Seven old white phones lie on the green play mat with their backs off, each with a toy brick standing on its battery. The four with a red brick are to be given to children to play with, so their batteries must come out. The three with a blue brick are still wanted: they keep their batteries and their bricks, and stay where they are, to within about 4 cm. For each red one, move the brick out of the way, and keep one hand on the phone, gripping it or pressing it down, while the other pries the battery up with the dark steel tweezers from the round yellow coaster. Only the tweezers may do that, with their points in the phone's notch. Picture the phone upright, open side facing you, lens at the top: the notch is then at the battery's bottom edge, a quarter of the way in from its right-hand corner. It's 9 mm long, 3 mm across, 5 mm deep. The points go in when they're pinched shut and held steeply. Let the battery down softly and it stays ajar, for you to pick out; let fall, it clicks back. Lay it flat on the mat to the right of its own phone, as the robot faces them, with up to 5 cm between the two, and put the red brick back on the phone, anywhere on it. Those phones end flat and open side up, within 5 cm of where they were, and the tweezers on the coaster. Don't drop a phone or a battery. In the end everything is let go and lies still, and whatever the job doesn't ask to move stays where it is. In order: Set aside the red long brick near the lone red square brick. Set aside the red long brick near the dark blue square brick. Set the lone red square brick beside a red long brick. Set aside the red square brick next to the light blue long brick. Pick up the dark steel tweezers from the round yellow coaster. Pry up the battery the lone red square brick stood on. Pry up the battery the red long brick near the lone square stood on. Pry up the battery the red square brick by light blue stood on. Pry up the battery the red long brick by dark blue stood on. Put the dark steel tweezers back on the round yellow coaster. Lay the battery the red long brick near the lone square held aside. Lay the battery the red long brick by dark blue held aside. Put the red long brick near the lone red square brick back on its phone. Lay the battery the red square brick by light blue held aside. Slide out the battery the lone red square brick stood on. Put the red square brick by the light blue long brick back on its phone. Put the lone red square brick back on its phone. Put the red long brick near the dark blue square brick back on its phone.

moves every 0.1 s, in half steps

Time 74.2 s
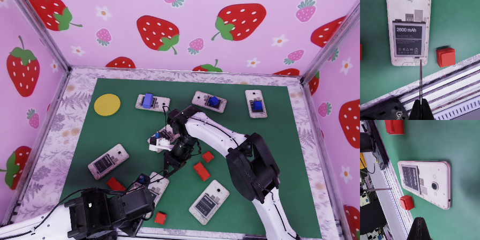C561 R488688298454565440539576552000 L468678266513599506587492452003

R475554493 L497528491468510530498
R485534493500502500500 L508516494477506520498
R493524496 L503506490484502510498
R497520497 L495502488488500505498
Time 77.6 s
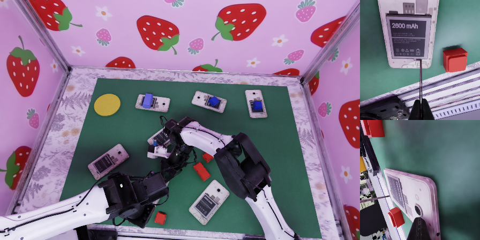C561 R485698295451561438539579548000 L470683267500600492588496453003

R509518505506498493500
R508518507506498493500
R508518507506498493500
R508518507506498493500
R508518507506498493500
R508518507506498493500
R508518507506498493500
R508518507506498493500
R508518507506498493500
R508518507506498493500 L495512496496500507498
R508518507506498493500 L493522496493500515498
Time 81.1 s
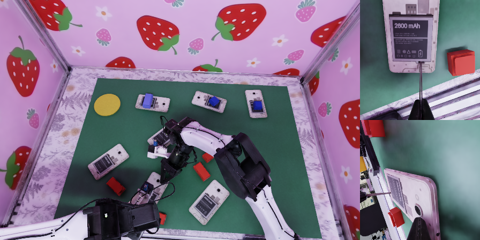C561 R485698295451561438538579548000 L468688264509598516587500450003

R510524503506498493500 L498510508533490481498
R510524503506498493500 L498510508533490481498
R511524505506498493500 L498510508531488480498
R511524505506498493500 L500508508532488478498
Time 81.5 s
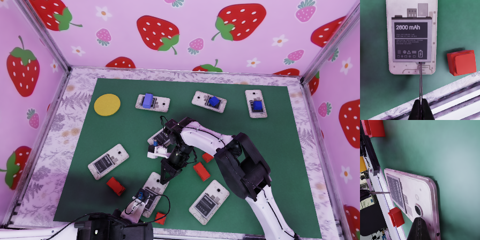C561 R485698295451561438538579548000 L467690263516594530586501450003

R510524503506498493500 L500508508530486478498
R510524503506498493500 L500506508530486478498
R510524503506498493500 L500506508528486475498
R510524503506498493500 L500506508528488475498
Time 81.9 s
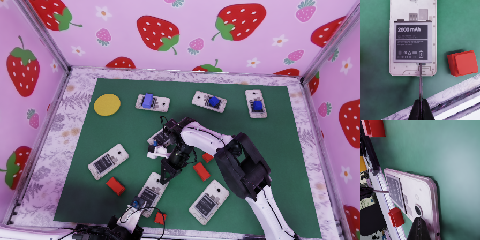C561 R485698295451561438538579548000 L466692262523588543587502450003

R510524503506498493500 L498508506528490477498
R510524503507498492500 L501506504525490478498
R510524503507498492500 L501504502521492479498
R511524503507498492500 L501504502516492480498
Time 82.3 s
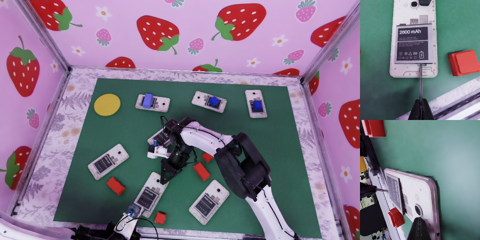C561 R485698295451561438538579548000 L466694262528580553586503450003

R511524505507498492500 L501504502513494483498
R511524505507498492500 L499504502508494486498
R511524505507498492500 L500502500505496489498
R511524505507498492500 L498502501503494490498
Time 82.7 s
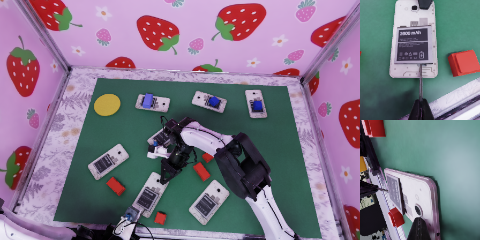C561 R485698295451561438538579548000 L465695261530576557587503450003

R511524505507498492500 L494500505502494492498
R511524505507498492500 L492492500502494494498
R511524505507498492500 L489484495501494496498
R511524505507498492500 L481482488498494501498
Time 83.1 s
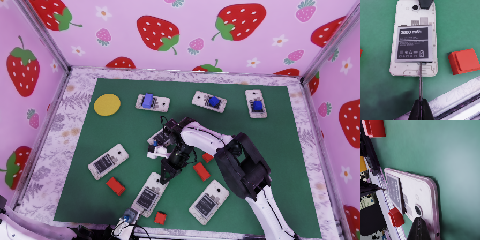C561 R485698295451561438538579548000 L465694261531575558587503450003

R511524503507498492500 L476480482494494505498
R508504502507498492500 L486474477490494499498
R503484503505498491500 L498470472489496495498
R499468502505498491500 L511474476488496490498
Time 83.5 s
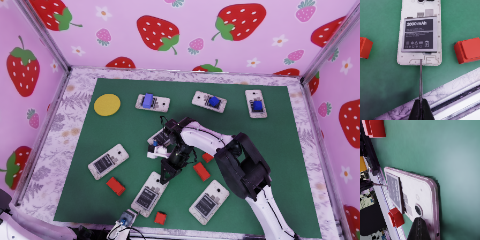C561 R485698295452562438538579549000 L461693258526578557586508450003

R496452505507498492500 L518478482491498487498
R495454503 L516484488493496488498
R494454500 L517484491494498486498
R493454496495504503500 L520484489494498486498
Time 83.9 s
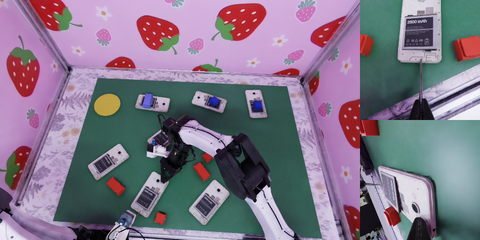C561 R486698296456567440540575553000 L461692257525579556587508451003

R491454495494504505500 L522484490494498484498
R491454495494504505500 L519486491496498486498
R491454495494504505500 L514490494497500489498
R491456495494504505500 L511494497500500492498
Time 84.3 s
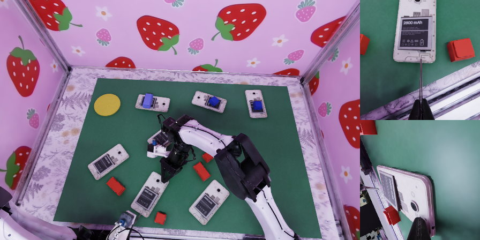C561 R486698296457567440542574553000 L462691256528579554587503451003

R489458497496504507500 L509494498
R488460498497504510500 L506496500
R488464498499502510500 L506498502
R488474498497502510500
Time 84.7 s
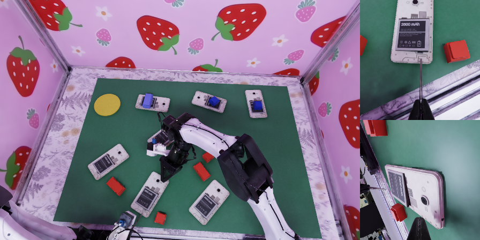C561 R486694296456567440542574552000 L463690256530578554587500452003

R490488497498500508500
R495500496
R499504498
R499506498
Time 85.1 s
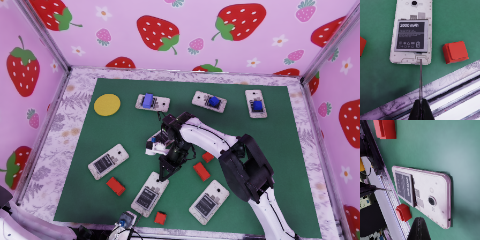C561 R485692296454565440540576551000 L463690256530578555587500452003

R501506498
R501508498
R501508498
R501508498
R500508500
R502506501
R502506501
R498484506501502496500 L481476507504506514498
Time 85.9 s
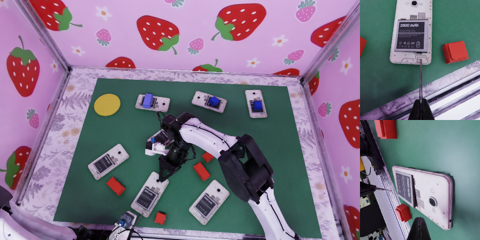C561 R485692296453565440539576552000 L463690256530578555587501451003

R498484506 L481476507504504514498
R498484506 L484478506503504511498
R499486504 L488490505500502508498
R501488502 L489496503500500506498
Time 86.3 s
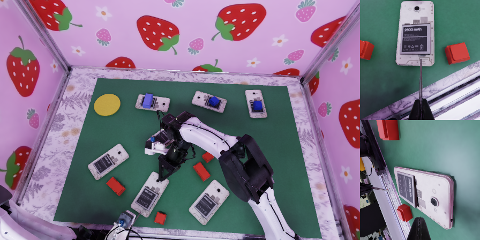C561 R484691296453565440539576552000 L462687257528578556586505450003

R501490502 L492498500
R502494501 L494498498
R501496502 L496498499
R501496502
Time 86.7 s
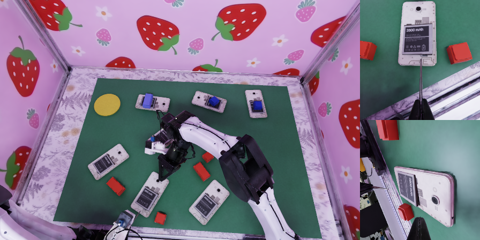C561 R484691296454565440541576551000 L461687257527578556586507449003

R499496502
hold
hold
hold
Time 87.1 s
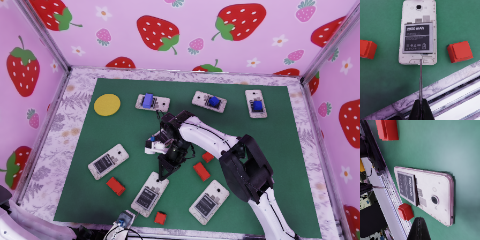C561 R485690296454566440542575551000 L461687257526579556586507449003

hold
hold
hold
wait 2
R487482517508504500500 L497488510499508525498
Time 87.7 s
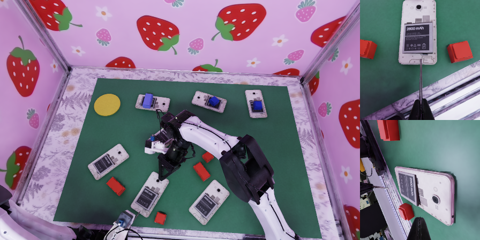C561 R484690297454566440542575551000 L461687257526579556586507450003

R473462534518508501500 L492476520501516551498
R416442583547518516500 L487458542490520568498
R366430627574528531500 L481452557481526578498
R339466640576536538500 L467456574469528570498
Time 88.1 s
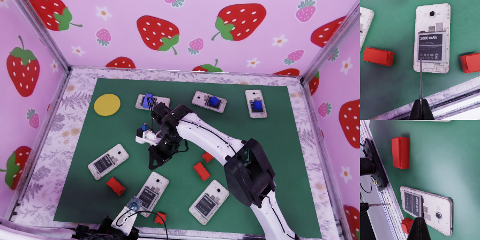C561 R473682306446573459540565564000 L461679266504586551584524452003

R335506638570542538500 L460462576461536561498
R360540619552542535500 L455474579454540549498
R380560606542540534500 L458480577451544539498
R415592575525532522500 L454488584458548523498
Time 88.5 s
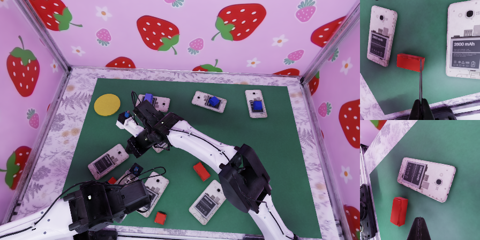C561 R453681319429570489541553574000 L452672282485594532577531445003

R439608549513524512500 L450496591462552507498
R456574527506512508500 L432502592470552497498
R463536512503504509500 L428504595476556491498
R474516511503502509500 L408518569486554490498
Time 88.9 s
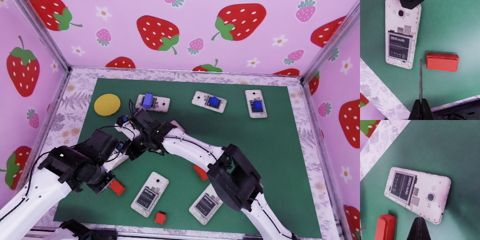C561 R448689321427568494544553573000 L436672296486598516572521434003

R477514514506502508500 L391528542497552489498
R481516515504502507500 L395544514495542488498
R483516516505502506500 L406554499488532490498
R485518514505502506500 L455546505478522497498
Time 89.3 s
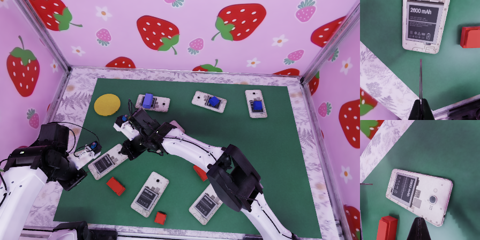C561 R448688321426567495543553573000 L415677296490599509569514429003

R485518514505502506500 L490536514470514503498
R488520513 L518526522475514501498
R491520510 L523514528485510500498
R494514505 L517508520
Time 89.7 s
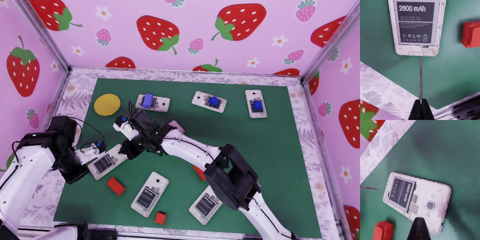C561 R446691323425566496543553573000 L416681299489599497563504422003

R497504503 L512506510
R499494504 L505504504
R499494502 L505502506
L505504506
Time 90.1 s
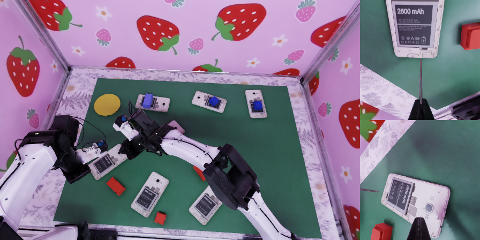C561 R446691323425566497543553573000 L417681299489599496563504422003

L505502506
L505502506
L503502505
L503502505
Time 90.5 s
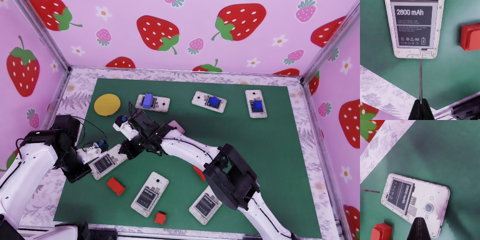C561 R446691323425566497543553573000 L417681300489599496563503422003

L503500505
hold
hold
hold
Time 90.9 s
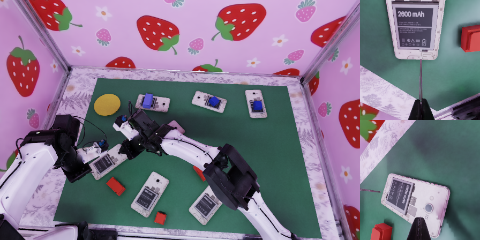C561 R446691323425566497543553573000 L417681300490599496563504422003

hold
hold
R497516497 L508504509502504499498
R492532493 L516508517504508499498
R492544493 L517510513500510500498
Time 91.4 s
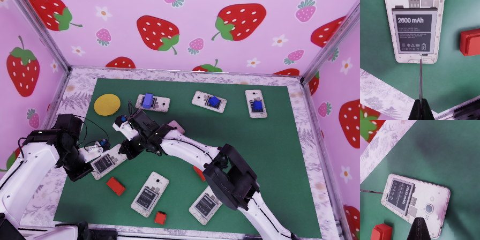C561 R445691323424565497543552574000 L419682301490599497561504421003

R492554491 L513510504498506499498
R502558492 L504506499
R510556495
R514550494
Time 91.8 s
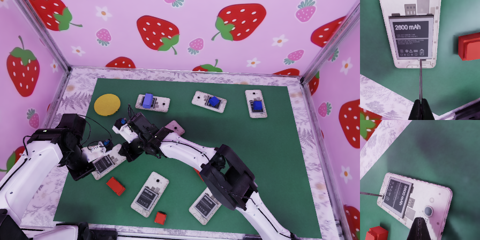C561 R444694322424565497542552574000 L420683302490599497559503420003

R514548494
R512542495
R509532497
R506524502
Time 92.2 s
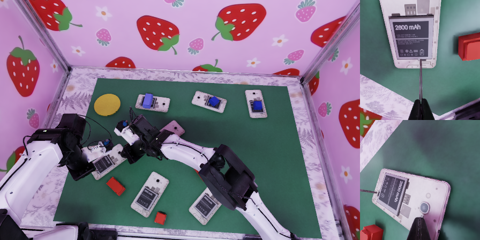C561 R445697321424565497542552574000 L420683302490599497559503420003

R506524500
R506526500
R507526498
R507524498
